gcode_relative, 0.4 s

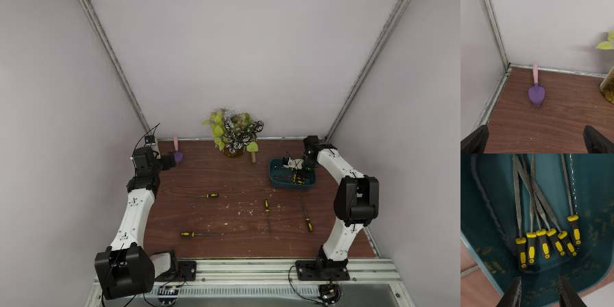R 410 -302 100, 22 -2 -98, 90 -38 21, 38. L 400 365 275, 89 13 -44, 14 -99 0, 93. Camera -126 50 897, 65 1 -76, 0 -100 -2

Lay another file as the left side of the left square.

T1 G91 G1 X4.8 Y-9.3 Z-1.9 A-0.4 B0.1 C-0.6 S38.2
